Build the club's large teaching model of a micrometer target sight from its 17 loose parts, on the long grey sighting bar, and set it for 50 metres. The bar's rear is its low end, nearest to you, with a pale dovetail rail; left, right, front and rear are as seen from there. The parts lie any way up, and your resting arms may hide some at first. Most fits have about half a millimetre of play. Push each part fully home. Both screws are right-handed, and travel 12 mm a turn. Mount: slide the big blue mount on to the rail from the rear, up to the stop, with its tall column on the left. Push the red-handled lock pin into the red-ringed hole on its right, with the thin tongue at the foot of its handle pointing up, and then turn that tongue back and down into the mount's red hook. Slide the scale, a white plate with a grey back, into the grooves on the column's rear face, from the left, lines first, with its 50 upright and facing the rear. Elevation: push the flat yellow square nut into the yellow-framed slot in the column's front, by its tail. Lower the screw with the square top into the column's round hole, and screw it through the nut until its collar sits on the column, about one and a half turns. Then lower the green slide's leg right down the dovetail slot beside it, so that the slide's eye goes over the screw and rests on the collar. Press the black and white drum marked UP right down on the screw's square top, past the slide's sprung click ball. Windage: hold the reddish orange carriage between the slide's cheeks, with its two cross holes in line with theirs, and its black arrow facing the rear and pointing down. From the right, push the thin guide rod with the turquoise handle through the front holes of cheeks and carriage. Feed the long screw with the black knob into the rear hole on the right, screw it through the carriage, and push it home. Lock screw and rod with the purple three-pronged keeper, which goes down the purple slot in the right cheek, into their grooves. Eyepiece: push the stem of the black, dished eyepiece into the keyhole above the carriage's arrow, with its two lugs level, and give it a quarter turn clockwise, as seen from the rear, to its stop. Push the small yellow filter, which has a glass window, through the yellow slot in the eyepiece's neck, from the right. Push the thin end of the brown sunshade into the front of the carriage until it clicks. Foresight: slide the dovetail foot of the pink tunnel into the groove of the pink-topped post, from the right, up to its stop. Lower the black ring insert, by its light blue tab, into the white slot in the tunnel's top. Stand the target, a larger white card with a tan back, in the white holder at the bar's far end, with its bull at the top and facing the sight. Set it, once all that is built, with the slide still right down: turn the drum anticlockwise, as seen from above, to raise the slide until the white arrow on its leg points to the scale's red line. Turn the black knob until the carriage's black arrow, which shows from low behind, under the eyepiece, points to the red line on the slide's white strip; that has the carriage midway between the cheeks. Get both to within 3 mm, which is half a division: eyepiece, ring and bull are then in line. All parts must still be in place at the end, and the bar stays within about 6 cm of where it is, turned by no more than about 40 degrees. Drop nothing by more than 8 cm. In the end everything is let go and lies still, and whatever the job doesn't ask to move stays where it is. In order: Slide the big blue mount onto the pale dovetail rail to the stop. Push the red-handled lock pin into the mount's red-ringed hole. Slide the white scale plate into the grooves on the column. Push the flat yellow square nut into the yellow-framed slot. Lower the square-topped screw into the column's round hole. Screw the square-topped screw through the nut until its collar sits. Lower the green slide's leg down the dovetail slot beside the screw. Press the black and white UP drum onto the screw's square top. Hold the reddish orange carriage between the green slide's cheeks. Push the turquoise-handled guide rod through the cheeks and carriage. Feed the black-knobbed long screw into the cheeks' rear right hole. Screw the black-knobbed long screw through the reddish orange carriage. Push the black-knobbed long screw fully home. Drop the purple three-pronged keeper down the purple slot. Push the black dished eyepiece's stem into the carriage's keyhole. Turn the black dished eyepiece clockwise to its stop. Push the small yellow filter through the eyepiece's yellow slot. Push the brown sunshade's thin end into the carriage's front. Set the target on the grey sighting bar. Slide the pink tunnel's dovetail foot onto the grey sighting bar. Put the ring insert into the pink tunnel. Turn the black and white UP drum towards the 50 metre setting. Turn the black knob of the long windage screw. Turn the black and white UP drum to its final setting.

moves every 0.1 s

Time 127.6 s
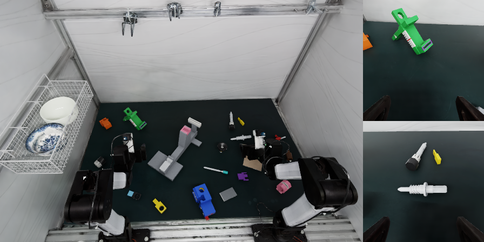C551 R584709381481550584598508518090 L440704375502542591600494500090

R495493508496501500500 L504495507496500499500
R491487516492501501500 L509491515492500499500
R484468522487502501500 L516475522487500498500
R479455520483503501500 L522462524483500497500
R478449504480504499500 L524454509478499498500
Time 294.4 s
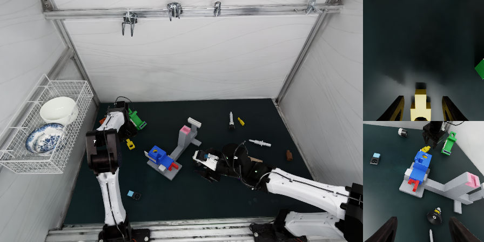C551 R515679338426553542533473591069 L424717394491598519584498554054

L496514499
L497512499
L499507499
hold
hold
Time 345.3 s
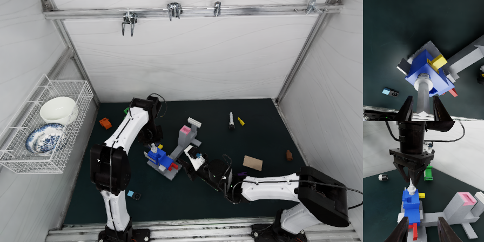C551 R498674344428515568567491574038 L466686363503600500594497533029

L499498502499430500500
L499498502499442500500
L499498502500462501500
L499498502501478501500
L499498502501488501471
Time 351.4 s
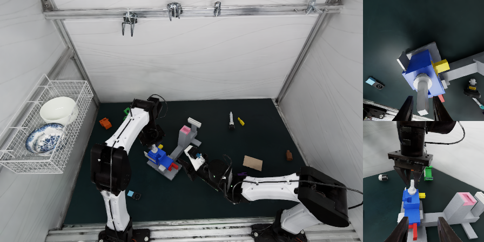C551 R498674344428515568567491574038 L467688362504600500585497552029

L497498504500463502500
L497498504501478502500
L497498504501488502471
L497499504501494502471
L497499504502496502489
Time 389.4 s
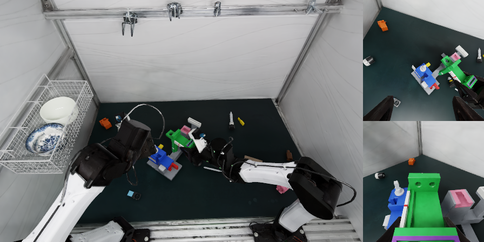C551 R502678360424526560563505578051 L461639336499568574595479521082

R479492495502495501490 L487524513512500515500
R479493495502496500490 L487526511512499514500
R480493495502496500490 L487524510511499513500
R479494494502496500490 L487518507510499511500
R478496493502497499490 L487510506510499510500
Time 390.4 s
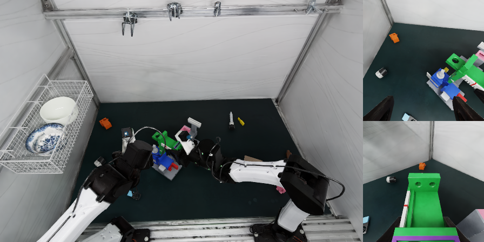C551 R488674356419523555557503582051 L455655339485557581598500519082

R488497494 L497497502503499501500
R489497494 L497498501
R491498494501501499490 L498498501
R492500494
R491500493
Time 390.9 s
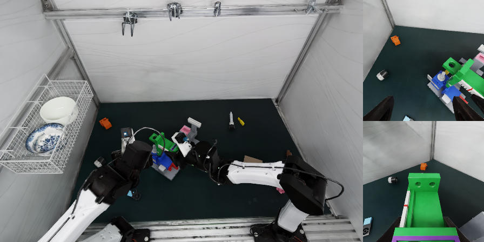C551 R485673353420523555557502582051 L454654339484555582598500519082

R491500494501502499490
R493499496
R496499498
R497498500
R497498500
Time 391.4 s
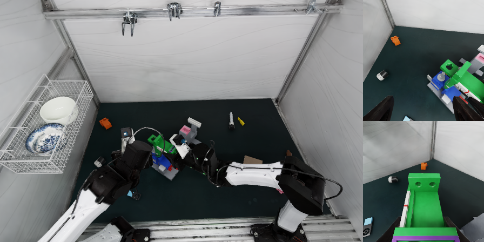C551 R484674352420524556558501582051 L454654339484555582598500519082

R497498500
R497498499
R497499499
R498500499
hold
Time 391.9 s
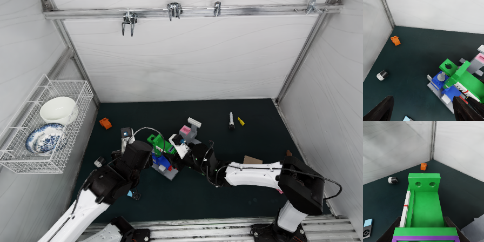C551 R483673352421523556558501581051 L454654339484555582598500519082

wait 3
R500502501
R500504502499500499490
R500505502
R500505502
R501505502
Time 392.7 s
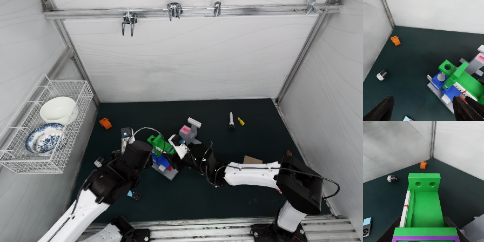C551 R483675352421525556558501581051 L454654339484555582598500519082

R501505502499500499490
R501503502
R501501502
R501500502
R501500502
R501501502
R501501502
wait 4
R501502501
R501503501
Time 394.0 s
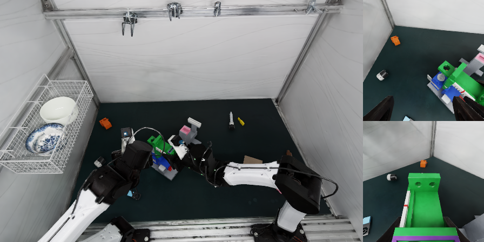C551 R483676352421526556558501581051 L454654339484555582598500519082

R501507501
R502509500500500499490
R502509499
R502509498
R503510498500500499490
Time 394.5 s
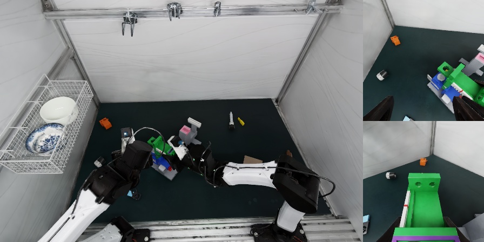C551 R482678352422527556558500581051 L454655339484555582598500519082

R503512498
R503514498
R504515497
R504515497
R504513497
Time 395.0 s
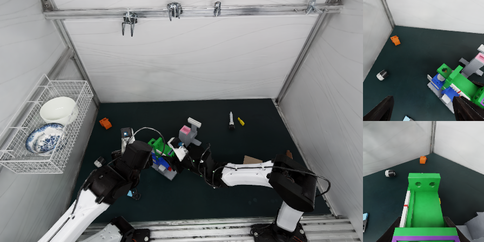C551 R482681352422528556558500581051 L454655339484555582598500519082

R503514498
R503514497
R503514497
R504513497
R504514497
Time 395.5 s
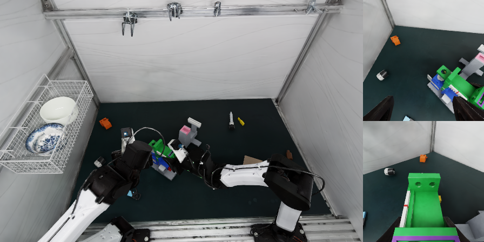C551 R482684352422528556558500581051 L454655339484555582598500519082

R504515497
R504515497
R503515497
R503516497
R503516497
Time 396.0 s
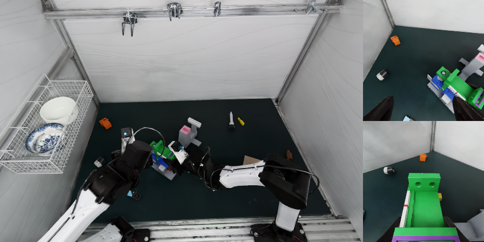C551 R483687352422527556558501581051 L454655339484555582598500519082

R504517498
R504518498
R503518497
R503518497
R503518497
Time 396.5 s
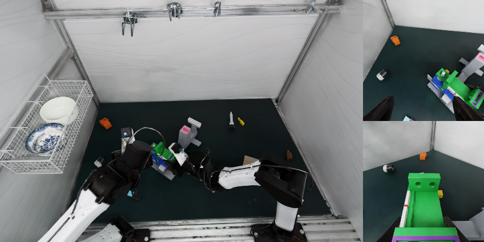C551 R483690352422527556558501581051 L454655339484555582598500519082

R504518498
R503519498
R503519498
R503517497
R503517497
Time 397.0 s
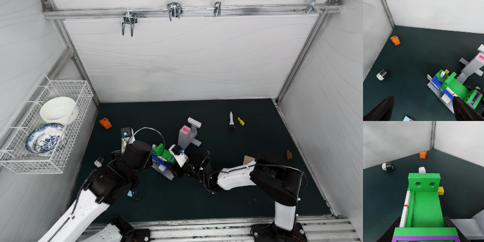C551 R483693352422527556558501581051 L454655339484555582598500519082

R504518497
R504517498
R504515497
R504512497
R504512497
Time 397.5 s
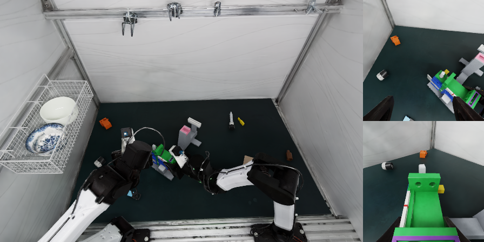C551 R483695352422526556558501581051 L454655339484555582598500519082

R504512497499500497490
R504512497499500497490
R504511497498500497490
R504511497498500497490
R504511498498500497490
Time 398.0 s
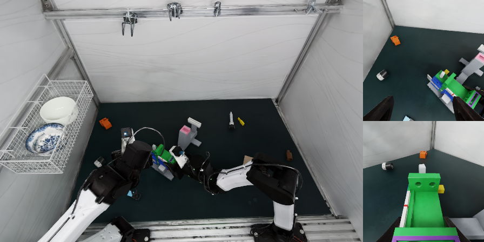C551 R483695352421525556558500581051 L454655339484555582598500519082

R504511498498500497490
R503510498498500497490
R503510498498500496490
R503510498498500496490
R503510498498500496490
R503510498498500496490
R503509498498500497490
R503509499498500497490
R503509499498500497490
R502509498498500497490
R502509498498500497490
R502509498498500497490
R502508499498500497490
R502507499
R502507499
R502507499
R502506499
R502506499
R502506499
R502506499
R502506499
R501506499
R501506499
R501503499499500499490 L495508506499496501500
R501499500500500500490 L490515513498492502500
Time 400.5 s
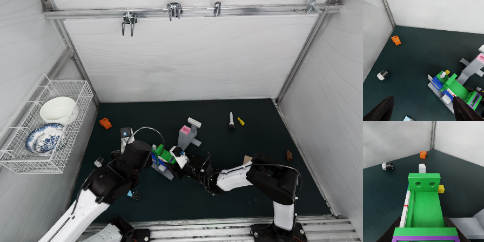C551 R483695352421525556558500581051 L453655340482555582598500521082

R501500501500500500528 L484526518497488503500
R501500500500500500528 L482535521496486503500
R498493501501500502519 L484532519497487502500
R486461509508500513500 L482529517499487501500
R480445513512500519500 L481528516500486500500
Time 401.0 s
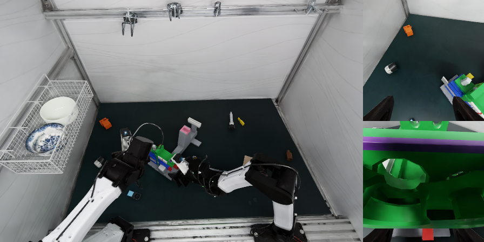C551 R489711349428546552558498581077 L446667345468561573593508535082

R478440514513500521500 L480528515500486499500
R482439510513499521500 L479531514500486499500
R488439505513499520500 L477532512500485498500
R495444500511499519500 L478531510500486498500
R501445494511499518500 L476531510501486497500
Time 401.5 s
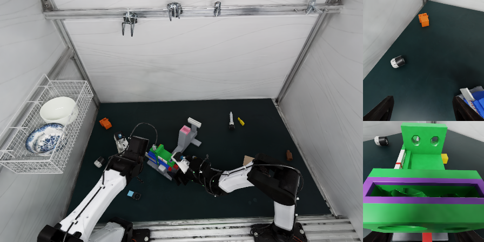C551 R489706349427542553558499581077 L436682349454565561584510554082

R506447492510499517500 L475531509501486496500
R506450492510500516500 L476530508501487495500
R508449491510500516500 L475530508501487494500
R509450490510499516500 L474530508502487493500
R507452490510499516500 L476527507502489494500
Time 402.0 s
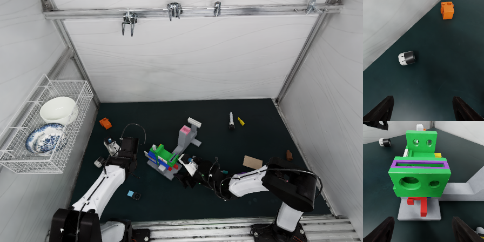C551 R496703344426541553558499581077 L423694350446568549572507569082

R511449486511499516500 L474525507502490494500
R516447483511499517500 L471523508502490494500
R515447483511499517500 L473519508502491495500
R514439487513501519500 L473519508502493496500
R513435488515502519500 L473518508502495497500
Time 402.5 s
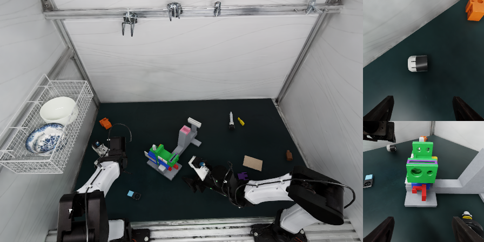C551 R505695337424535554558499582077 L410701351443571541560502580082

R513437489514502519500 L474517507502496498500
R502432498514505521500 L480516507
R493434506512507521500 L487513508500501499500
R488437509510507521500 L490511507
R489439510510506520500 L494509506
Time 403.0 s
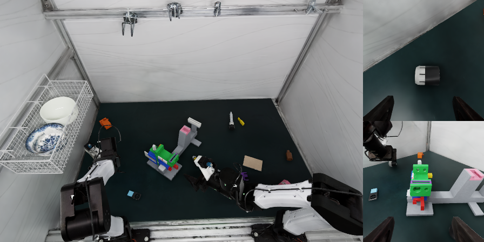C551 R507683336424523560561498579077 L402707352442572538556501583082

R491456510505507520500 L498505505
R492471508501507519500 L501503505
R491478508499506519500 L501502503
R491474507500505520500 L501503502
R493467505502504520500 L501503502
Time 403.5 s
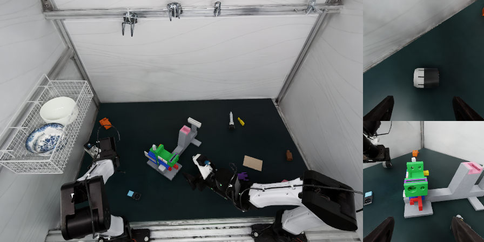C551 R506687338428526564567504574077 L402707353443572539557500582082

R495463503504503520500 L501503501
R496464502505502519500 L501503501
R497467501505502518500 L501503500
R499471499504502517500 L501503499
R500474499504502516500 L501502499
